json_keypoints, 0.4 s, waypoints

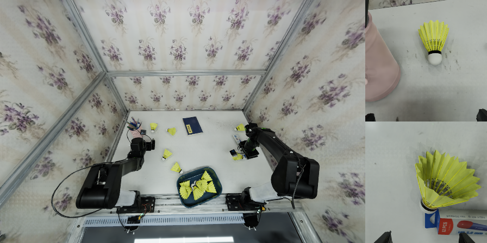R 258 -369 80, -1 -13 -99, 98 20 -3, 58. L 380 300 78, 88 2 -47, -2 -100 -9, 89. Camera -58 53 791, 65 -2 -76, -2 -100 1
{"right": {"points": [258.8, -352.9, 199.4, 219.7, -376.1, 81.8, 295.8, -360.9, 79.1]}, "left": {"points": [273.6, 297.0, 133.8, 378.3, 245.3, 72.3, 380.9, 354.2, 82.7]}}

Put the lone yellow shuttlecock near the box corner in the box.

{"right": {"points": [261.9, -361.3, 138.9, 225.5, -384.6, 20.4, 301.7, -369.3, 19.5]}, "left": {"points": [273.7, 297.0, 133.9, 378.3, 245.3, 72.5, 381.0, 354.2, 82.9]}}
